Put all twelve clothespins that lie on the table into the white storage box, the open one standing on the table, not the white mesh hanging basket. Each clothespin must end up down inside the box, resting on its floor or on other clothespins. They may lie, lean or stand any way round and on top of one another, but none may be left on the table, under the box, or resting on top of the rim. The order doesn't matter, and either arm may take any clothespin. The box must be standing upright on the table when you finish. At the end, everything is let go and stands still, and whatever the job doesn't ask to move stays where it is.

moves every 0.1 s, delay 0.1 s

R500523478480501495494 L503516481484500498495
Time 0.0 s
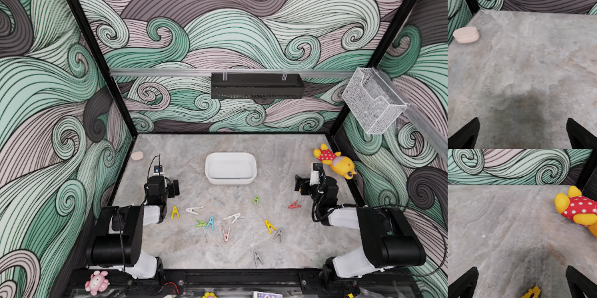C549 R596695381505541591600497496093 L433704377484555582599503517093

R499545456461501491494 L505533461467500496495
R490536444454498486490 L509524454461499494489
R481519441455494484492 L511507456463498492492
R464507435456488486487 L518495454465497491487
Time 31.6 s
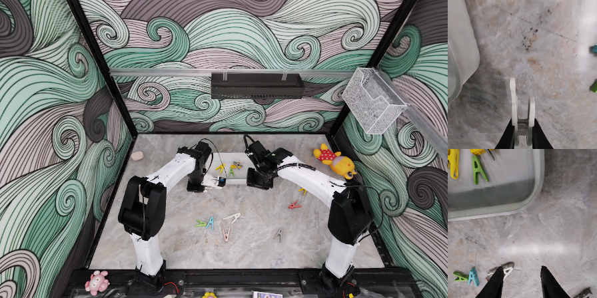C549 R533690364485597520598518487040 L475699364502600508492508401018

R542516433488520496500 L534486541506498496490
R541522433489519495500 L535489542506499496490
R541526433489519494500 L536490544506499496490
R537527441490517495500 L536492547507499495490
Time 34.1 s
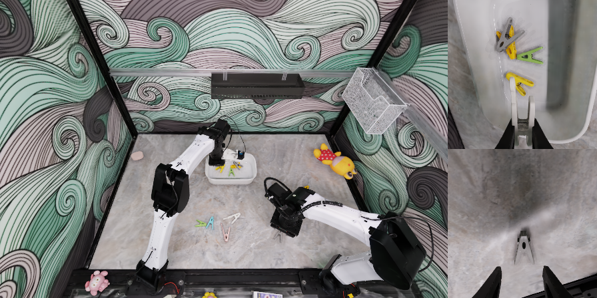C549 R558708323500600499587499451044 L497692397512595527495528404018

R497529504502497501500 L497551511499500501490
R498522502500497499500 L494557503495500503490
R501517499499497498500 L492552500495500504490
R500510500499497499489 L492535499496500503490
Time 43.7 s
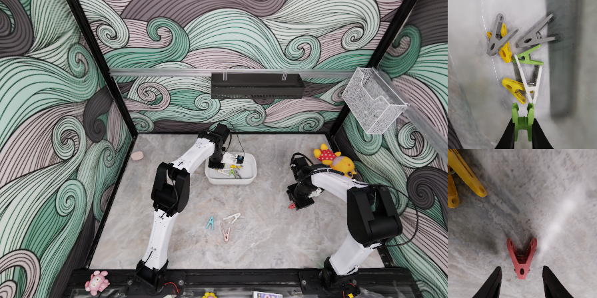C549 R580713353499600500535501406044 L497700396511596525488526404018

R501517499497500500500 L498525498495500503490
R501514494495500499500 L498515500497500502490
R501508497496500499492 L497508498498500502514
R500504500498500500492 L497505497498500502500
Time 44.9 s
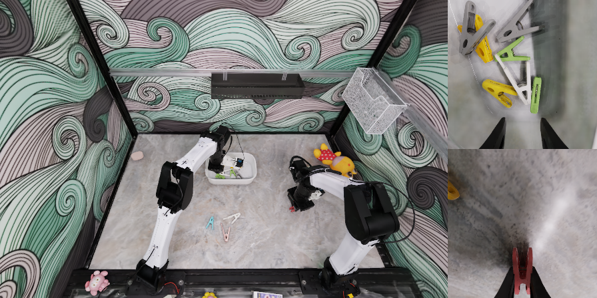C549 R580714350501600495535495406016 L495702393507599515487516402037

R461473538508500505490 L509442448500471495500
R451474545511501507490 L511449436499463494500
R446479548511501509490 L508471426495454494500
R444483548511502509490 L506488425492447494500
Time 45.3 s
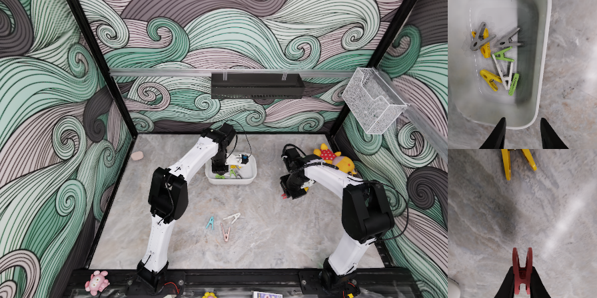C549 R569704362497600507536507407016 L500687379509598516510515402037

R443485548512502510490 L504502427491441494506
R442485548513502510490 L506507431492438494506
R443487546512502510490 L507511434493436494505
R443488546512502510490 L509514436494435494500
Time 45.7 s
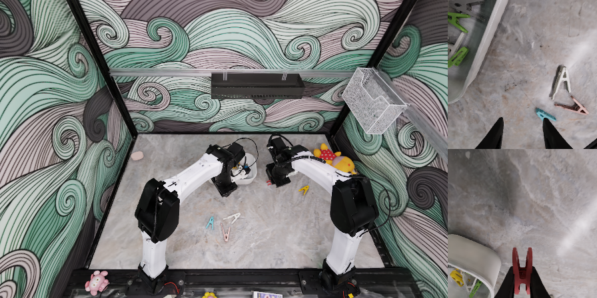C549 R553698375490598519535521409016 L503690354505600508557503418043

R443490546511501509490 L508520437494437496500
R443491546511501509490 L508525438494438497500
R447493542509501508490 L504527447495443499500
R452495538507501507490 L500527456497447500500
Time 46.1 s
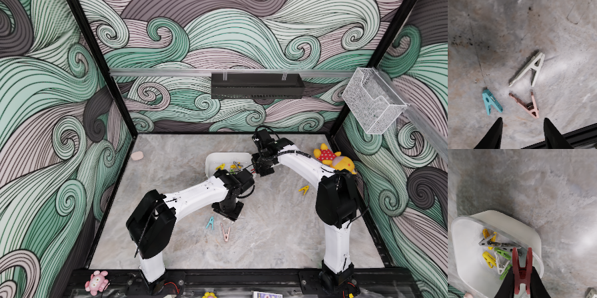C549 R537693387483594529532533412016 L506699332502600502591498459044

R460497533507501506490 L494520472498458502500
R466498529506501505490 L490514482499468503500
R478502519504501503490 L492505492501480502500
R486504513502500502490 L492501496502488502500
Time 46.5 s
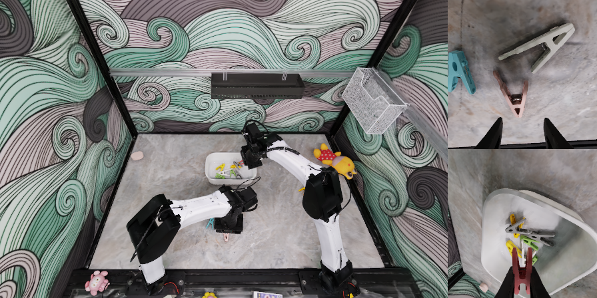C549 R525690396478591536530541414016 L506707322501600498600499495044

R493507508 L493498497502493502500
R494507508 L492497496502496502500
R493507508 L491497496501497503500
R493507508 L491497495501498503500
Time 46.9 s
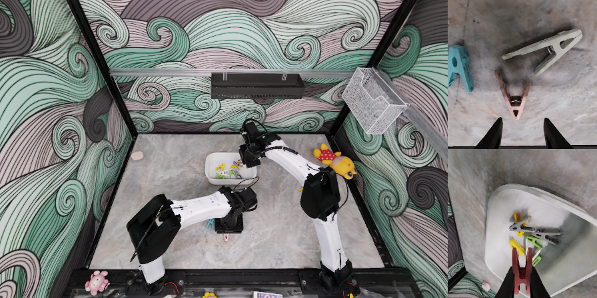C549 R524690397477590536529542414016 L506707322501600498600499502044

R494506507 L491497496501499503500
R495503505 L492497497
R496499504 L493498500
R497497503 L496500501
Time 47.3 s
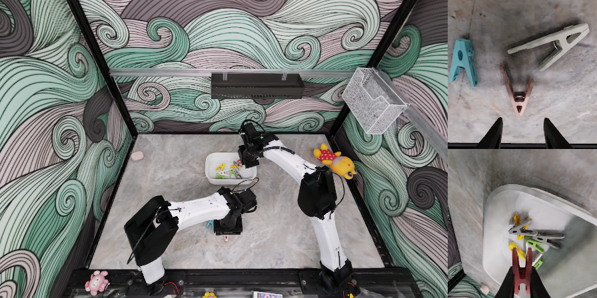C549 R523692398478591536529541414016 L505707321500600499600500504044

R497497501 L497500501
R498498500 L499500501
R499498500
R499498499
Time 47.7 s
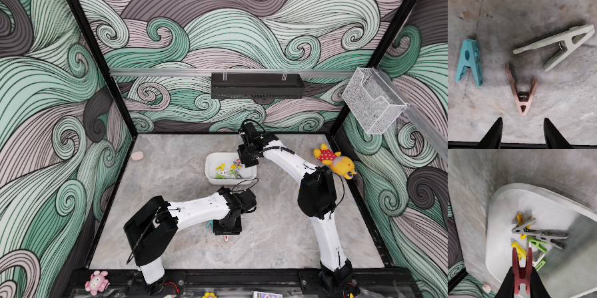C549 R523692399477590537529543414016 L504707321499600499600501504044

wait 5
R498506503501500501490 L506512502502501497500
R496512508503500502490 L511524505503503495500
R499530503499500499490 L508531503502502496500
R504549496494500496490 L505532501501502498500
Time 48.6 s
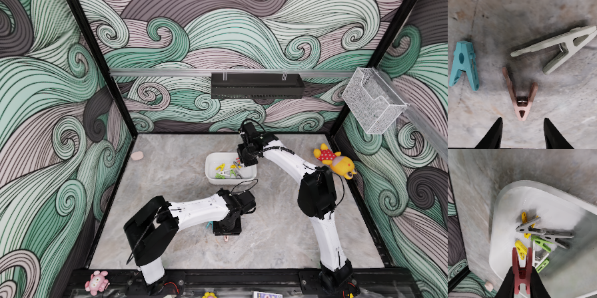C549 R522692401475589539529545416016 L504709321500600500600500504044

R506554493492500495490 L503528500500502500500
R505552494492500495490 L501523499499502501500
R504539496494500496490 L497517496498502502500
R503528497496500497490 L493514493497502504500
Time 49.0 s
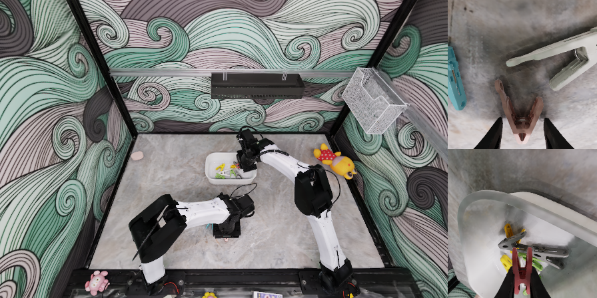C549 R522704400478591534530540413016 L504716321500600500600500503044

R504520495496500498514 L495508495498502503492
R505518493496500497500 L497504496498501502492
R508518489494500496521 L498503497499501502481
R510518485492500495510 L499502497499501502486
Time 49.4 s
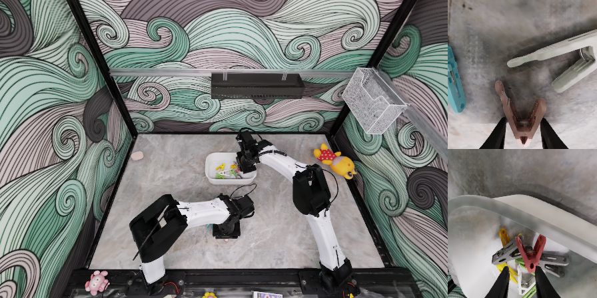C549 R522706400479592534530539413030 L504716321500600500600500503034

R512509482491500495505 L495501495498501503470
R512500481490500495500 L492500493497501504475
R515480481491500496500 L492494496497501505482
R517461483493500498500 L494489500498501504482
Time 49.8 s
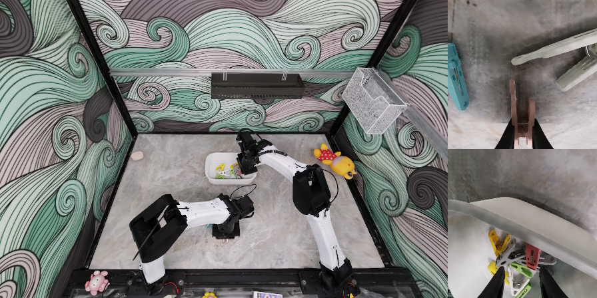C549 R524706397481594529531533411037 L503716320498600499600502503018

R531450484495498498500 L498481514500502502482
R543442482496496498500 L504476528503503499490
R562446480497494496500 L510472549507505496490
R573454479497492495500 L512472561509507494490
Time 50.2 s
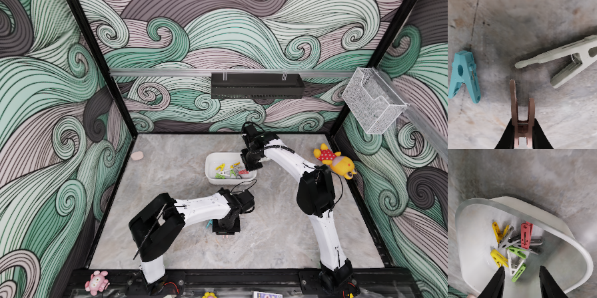C549 R530694394482595524533529410037 L503710325498600500600502502018

R578475474495489492500 L513477567510509494490
R579494470492487490500 L512483568510510494490
R577510470490485489506 L511487567510512495490
R575515471491484489506 L511487567511513495490
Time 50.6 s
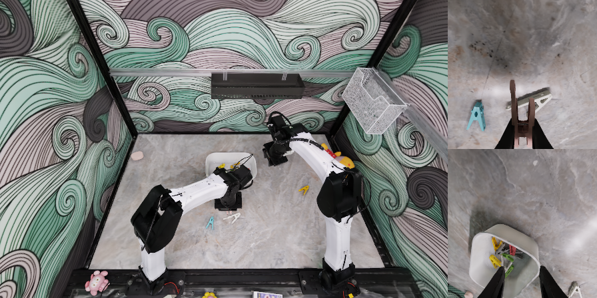C549 R551684391485596523537527411037 L507702344506599510600494499018

R573518474492484489505 L510487566511513496490
R572518476494483490500 L510488566511513496490
R570523477494483490500 L511489567511513496490
R570528476494484490500 L511491568511512496490
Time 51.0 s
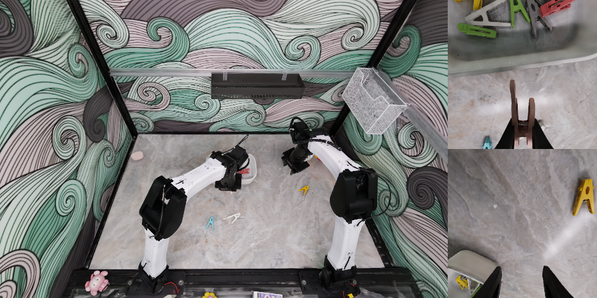C549 R577692384493599511550513414044 L509696367512597520599490488018

R558530477493485492500 L510493563510511497490
R547530479493485493500 L509495557508511498490
R529523482494487496500 L510496547507509498490
R518522481493490497500 L510497540507507497490
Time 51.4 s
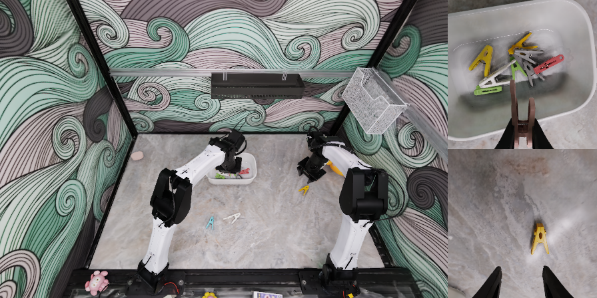C549 R595702378497600503559504419044 L510692387516594530597490480018

R509516484494493498500 L508501524504506498490
R506512486494495498500 L507504514502504498490
R505509489495497498500 L506505508501503498490
R505509489495498498500 L506506506500503498490
